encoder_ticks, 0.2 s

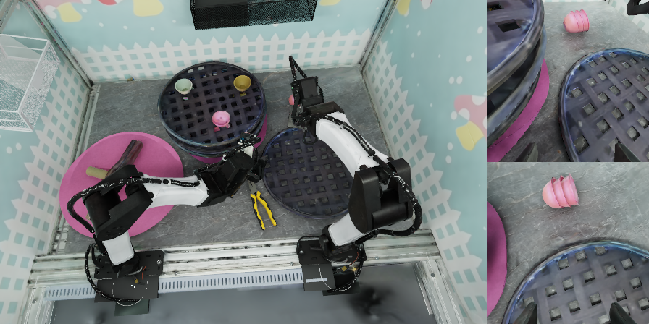R joints 14 88 67 -36 15 21, 390 -261 154, 57 -15 -81, -24 -97 1, 58. L joints -63 107 56 21 -23 -25, 292 -99 97, 72 -51 -47, -48 -86 18, 60. Camera -139 -50 899, 46 -1 -89, -6 -100 -2
2204,3044,2810,1639,2220,2291,58,1335,3264,2683,2284,1784,1767,60

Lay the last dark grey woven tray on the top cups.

2081,2915,2674,1671,2115,2166,53,1336,3413,2975,1912,1700,1692,53
